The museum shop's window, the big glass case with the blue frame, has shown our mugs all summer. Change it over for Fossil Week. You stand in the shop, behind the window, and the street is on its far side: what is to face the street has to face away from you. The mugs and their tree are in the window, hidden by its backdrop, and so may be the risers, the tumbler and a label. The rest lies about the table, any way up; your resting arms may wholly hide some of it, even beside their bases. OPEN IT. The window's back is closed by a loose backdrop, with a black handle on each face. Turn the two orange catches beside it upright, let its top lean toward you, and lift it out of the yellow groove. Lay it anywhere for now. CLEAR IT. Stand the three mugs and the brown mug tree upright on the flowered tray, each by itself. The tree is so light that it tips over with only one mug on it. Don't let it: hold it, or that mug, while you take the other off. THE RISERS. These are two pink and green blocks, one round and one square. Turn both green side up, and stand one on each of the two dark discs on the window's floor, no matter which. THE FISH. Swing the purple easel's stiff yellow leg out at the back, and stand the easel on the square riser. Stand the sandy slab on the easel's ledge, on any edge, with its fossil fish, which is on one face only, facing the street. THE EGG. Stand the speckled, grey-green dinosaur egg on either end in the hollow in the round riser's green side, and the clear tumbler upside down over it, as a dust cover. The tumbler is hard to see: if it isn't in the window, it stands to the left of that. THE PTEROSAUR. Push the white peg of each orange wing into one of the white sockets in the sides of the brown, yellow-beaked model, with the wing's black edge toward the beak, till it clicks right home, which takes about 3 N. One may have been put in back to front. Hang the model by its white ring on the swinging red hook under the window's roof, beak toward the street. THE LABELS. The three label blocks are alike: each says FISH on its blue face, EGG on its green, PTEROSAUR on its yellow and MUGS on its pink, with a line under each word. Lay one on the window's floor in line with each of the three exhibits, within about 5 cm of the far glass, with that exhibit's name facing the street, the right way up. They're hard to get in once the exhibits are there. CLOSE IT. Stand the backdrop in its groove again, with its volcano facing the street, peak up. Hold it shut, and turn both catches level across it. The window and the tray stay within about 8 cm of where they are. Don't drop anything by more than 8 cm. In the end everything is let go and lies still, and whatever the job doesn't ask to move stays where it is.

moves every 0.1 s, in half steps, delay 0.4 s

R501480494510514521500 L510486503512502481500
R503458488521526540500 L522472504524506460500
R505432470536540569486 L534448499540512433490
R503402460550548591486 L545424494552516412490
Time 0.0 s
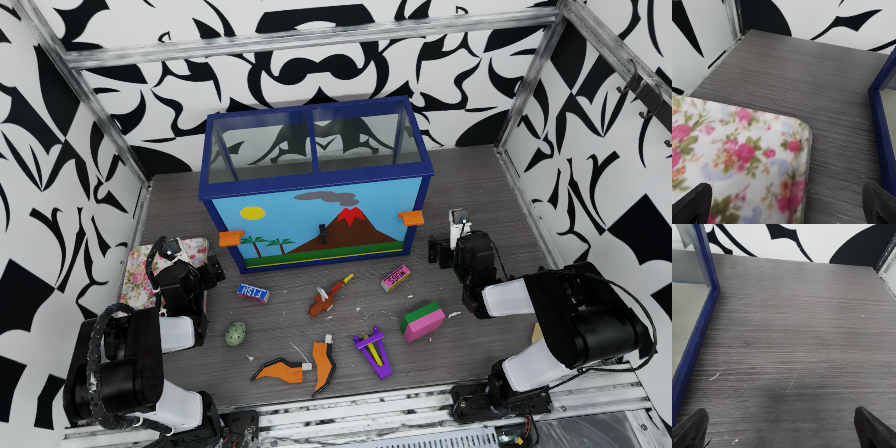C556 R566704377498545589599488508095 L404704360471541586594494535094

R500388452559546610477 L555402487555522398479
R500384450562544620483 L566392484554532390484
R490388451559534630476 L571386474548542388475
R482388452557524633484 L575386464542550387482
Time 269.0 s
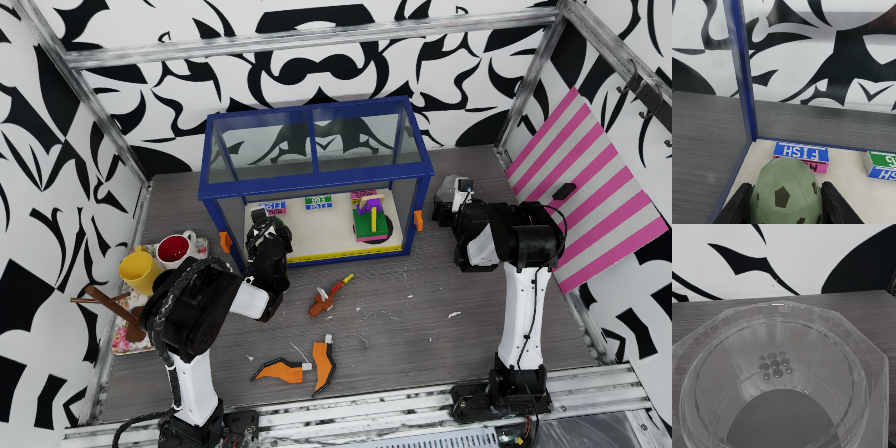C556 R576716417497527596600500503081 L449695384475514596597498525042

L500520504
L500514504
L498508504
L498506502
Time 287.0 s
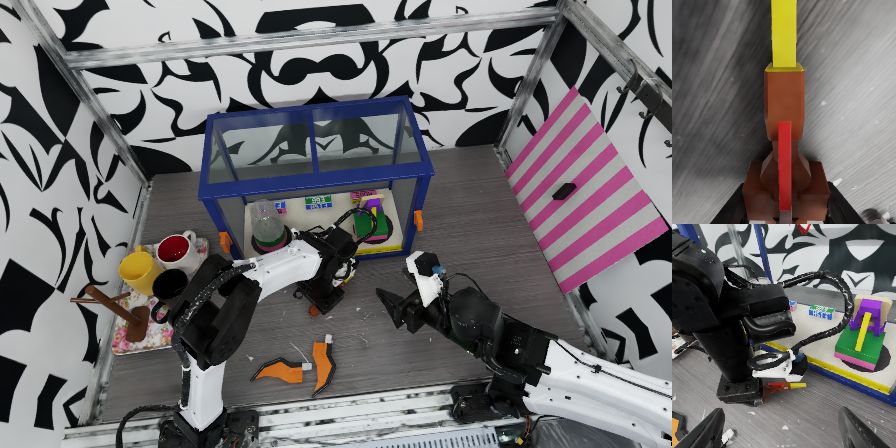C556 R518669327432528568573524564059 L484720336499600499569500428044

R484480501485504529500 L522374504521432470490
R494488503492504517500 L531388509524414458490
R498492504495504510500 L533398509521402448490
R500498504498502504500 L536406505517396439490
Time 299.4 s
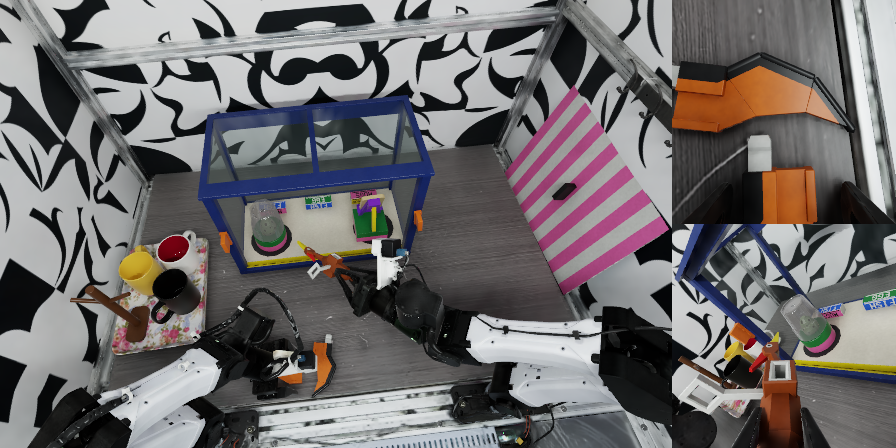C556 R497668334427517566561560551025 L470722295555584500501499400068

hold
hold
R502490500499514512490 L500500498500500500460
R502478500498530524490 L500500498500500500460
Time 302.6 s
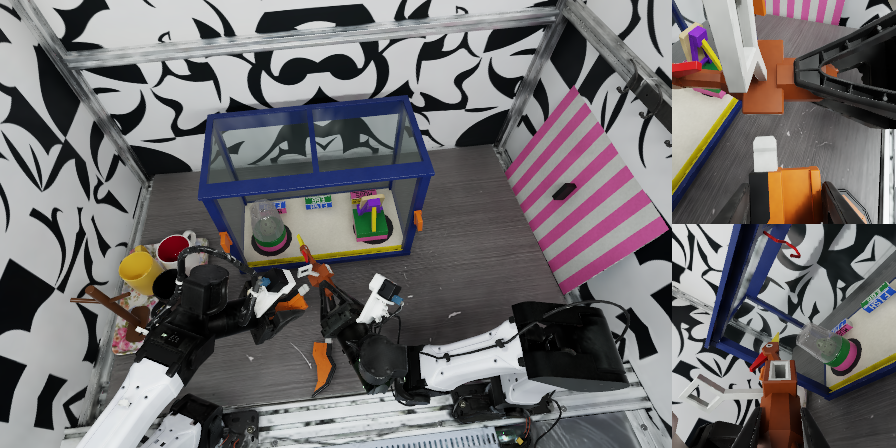C556 R490663325454499589546585525025 L476673320578548541546502411043

hold
L504502500
L508500503500502498490
L510500505
L508498505502502498490
L506498503
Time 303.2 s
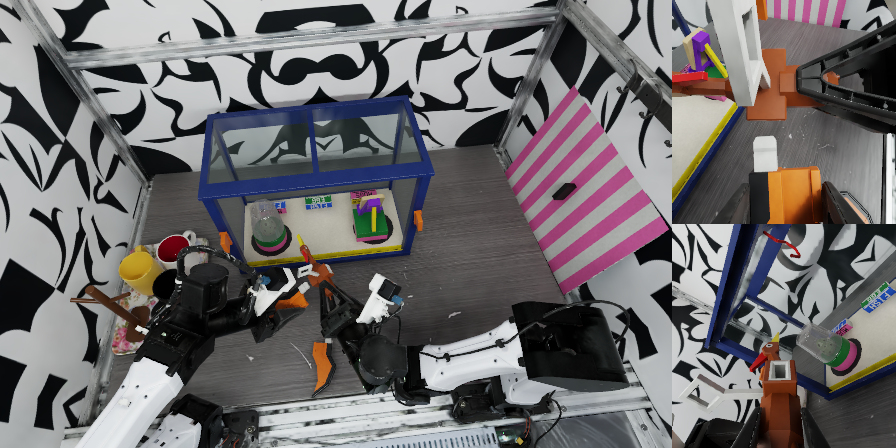C556 R490663325454499589546585525026 L476673320578548541546502411043

L504498500
hold
hold
hold
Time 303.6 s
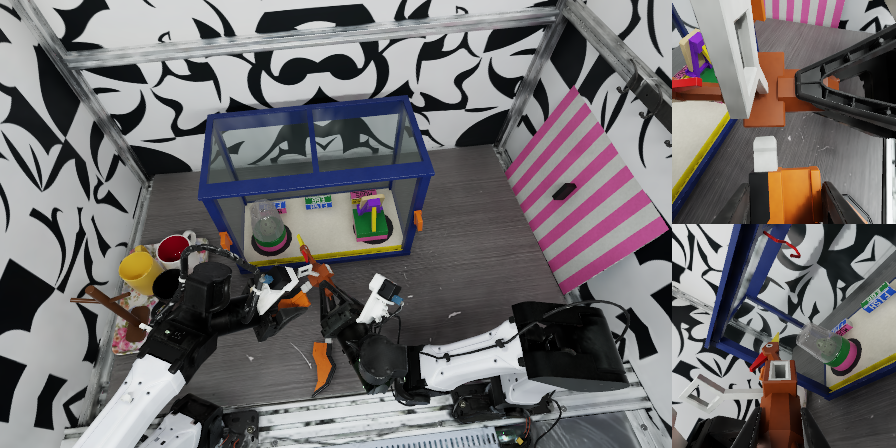C556 R490663325454499589546585525026 L477673320578548540545502411043

hold
L504500502
L506498503
L511492507
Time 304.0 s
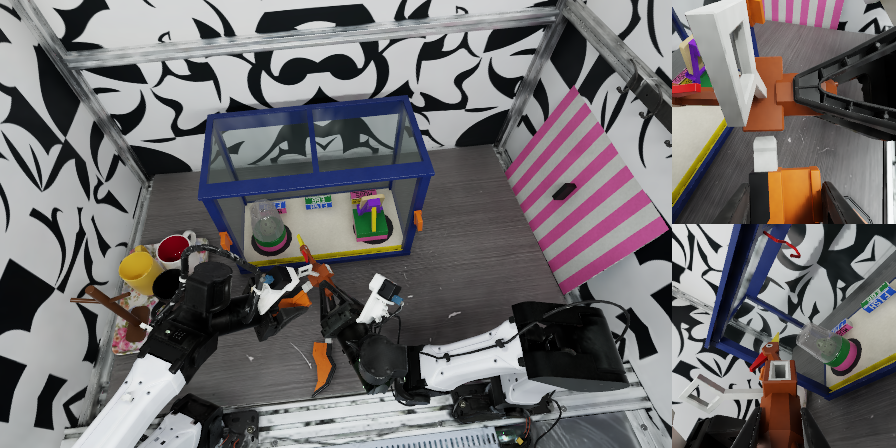C556 R490663325454499589546585525026 L477673321579547540544502410043

L515486509
L519478514
L521474514
R494498497 L523470514
R490498495500494502490 L523468514
R487498491500492502490 L521466512506502495490
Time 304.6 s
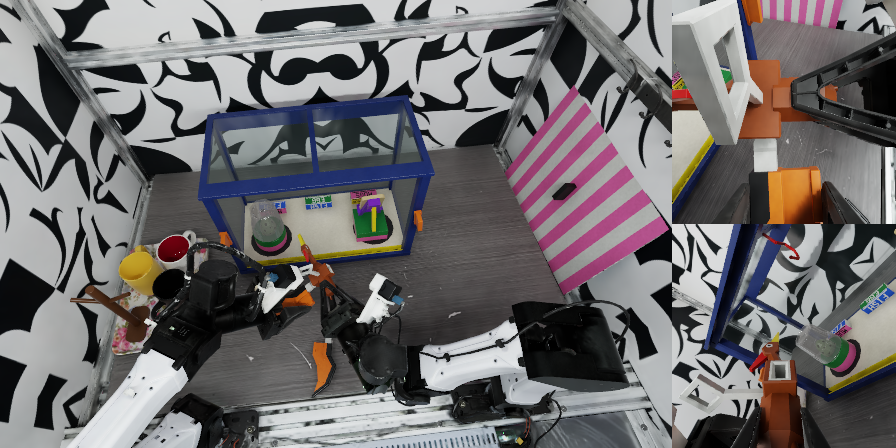C556 R491663325456499590547585524026 L479673321578549539544501410043

R485498489500490500490 L521466510506504495490
R483498488500488500490 L517466508509504493490
R483498488500488502490 L517464508511504491490
R483498488500488500490 L515462507513506491490
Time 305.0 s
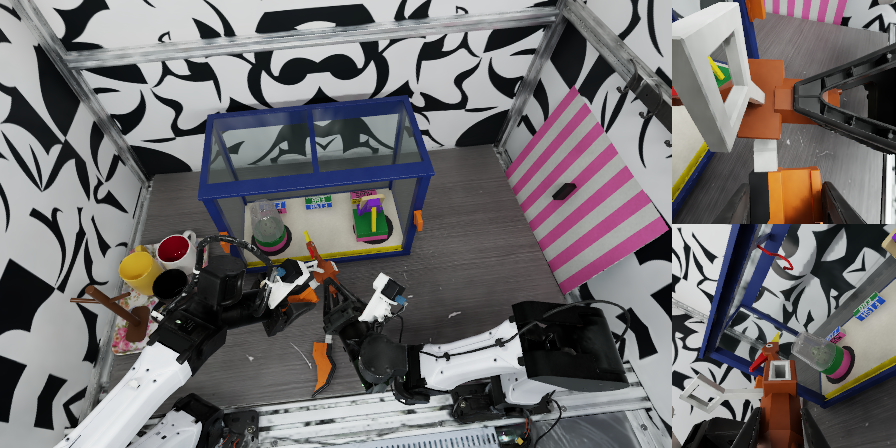C556 R492663327459499591548585522026 L481673322576552539546500411043

R485500489500490500490 L515462507513506491490
R487500489500492500490 L517460508515506491490
L516464505513506491490
R511504509500508498490 L510476503509504493490
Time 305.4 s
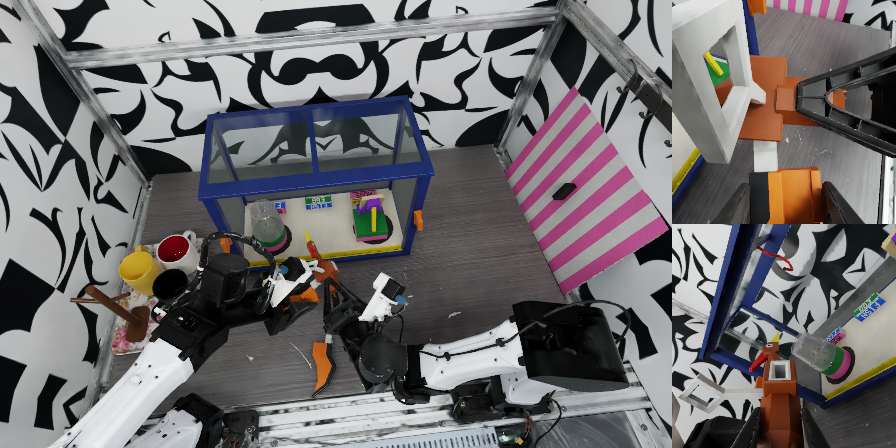C556 R492663327458499591547585523026 L481674322575554539547498412043

R511504509500508498490 L510476503509504493490
R509504509500508498490 L510476503509504493490
R509504509500506498490 L510478503508504495490
R507506507500506496490 L508480503506504495490
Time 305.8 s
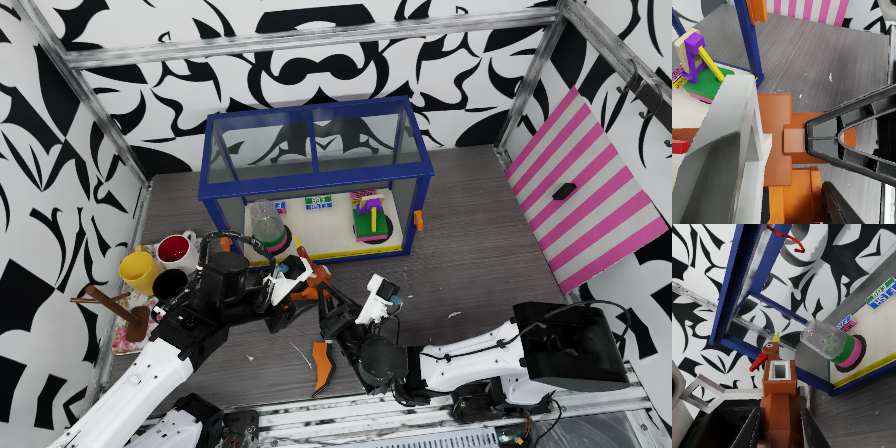C556 R489663324452499588545586526026 L482672323576552539546500411043

R507510507500504496490 L506484501505504494490
R506512505499504494490 L506486501504504496490
R506514505499502494490 L506488499504504496490
R506516505499502492490 L502492498
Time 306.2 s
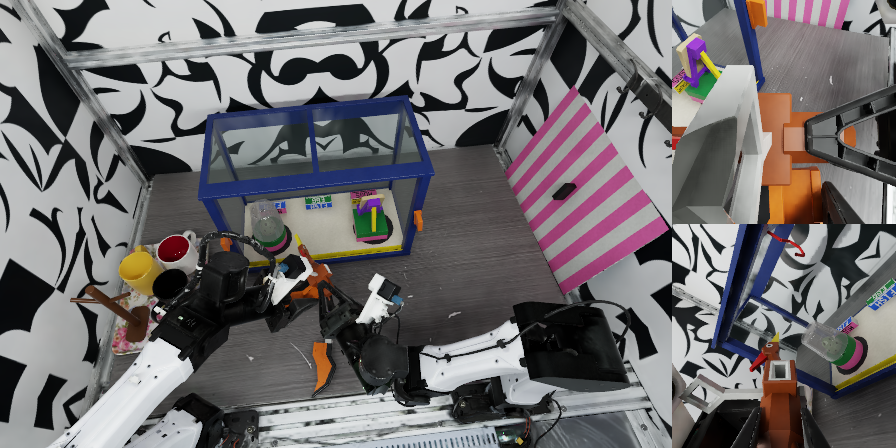C556 R489662324453498588543586525026 L482671323577550540546501411043

R506518505499502492490 L502494498
R504518504499502490490 L502496498
R504518502499502490490 L500496498
R504518502499502490490 L500496498
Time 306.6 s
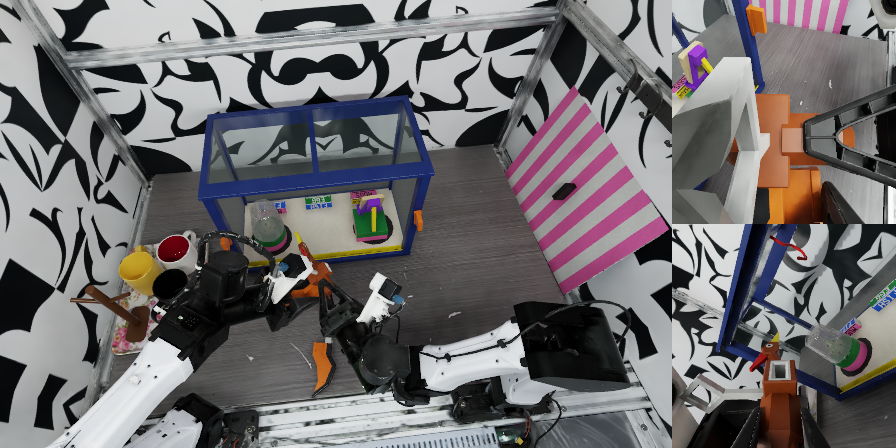C556 R490660325454496588542587525026 L483669324578549540545501411043

R504518502501502492490 L500496500
R502518502501502492490 L500496500
R502518500501502492490 L500496500
R502518500501502492490 L500496500
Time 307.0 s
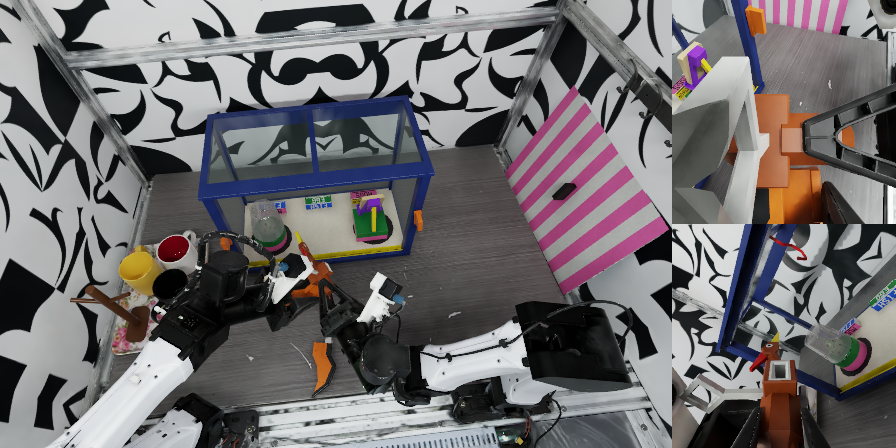C556 R490660324453497588542587525026 L483670324578549540545501411043

R502518502501502492490 L500496500
R504516502501502492490 L500496500
R502516502501502492490 L500496500
R502516500501502492490 L500496500
R502516500501502492490 L502496500
R504516502501502492490 L502496500
R504516502501502492490 L498500498
R504516502501502492490 L496506498504502500490
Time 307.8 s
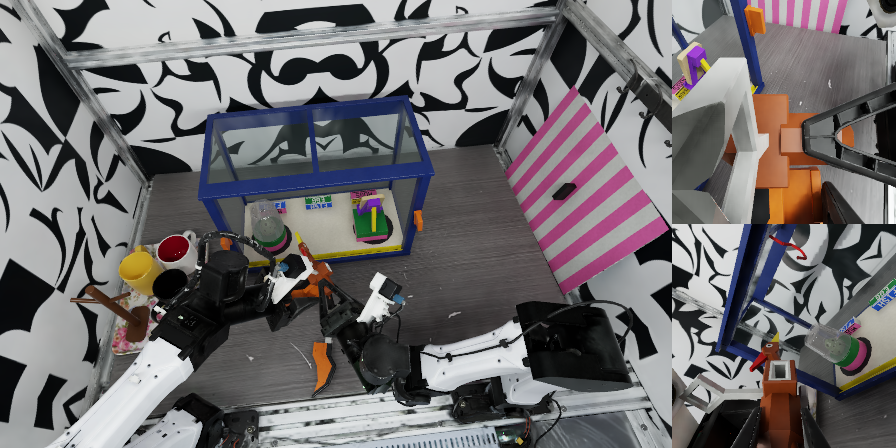C556 R490661324453497588542587525026 L483670324578549540545502411043

R502516500501502492490 L487514493
R502516500501502492490 L479522488
R504518502501502492490 L471528481
R508516505501504492490 L466534477
R510514505501506494490 L468530479
R515512507499510494490 L468526481
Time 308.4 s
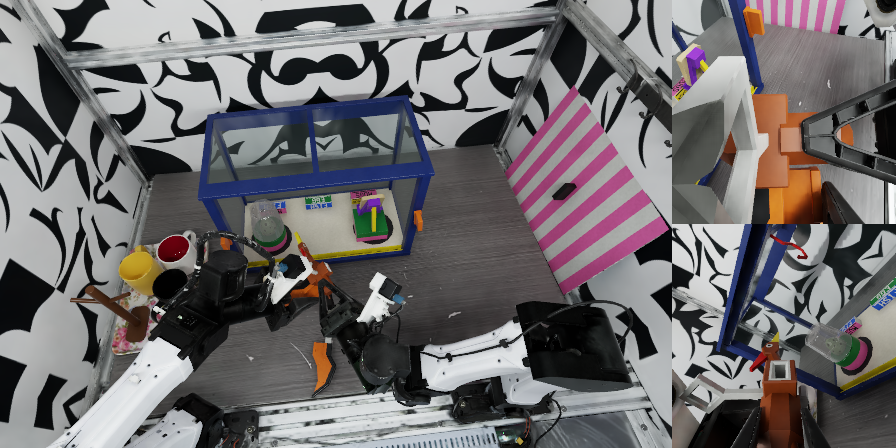C556 R489661324452497588541587526026 L482670323579548539543503410043

R521510512498514496490 L473520486495496506490
R525510516498516496490 L475516490495496506490
R526512520498518496490 L479518492495494506490
R528512523498518496490 L482518494495494506490
